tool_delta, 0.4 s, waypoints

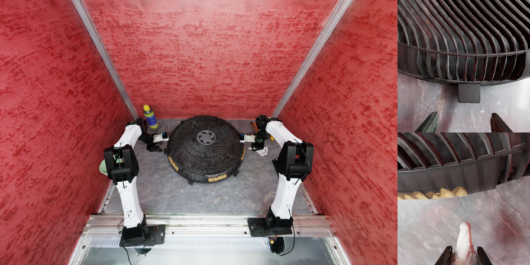R 371 721 460, 0 100 0, 34 0 94, 21. L -247 727 471, 47 88 9, 19 0 -98, 50. Camera 797, 1 77 63, 100 -1 0

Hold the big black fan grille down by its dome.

R500500500500500500479 L500504504498503499499
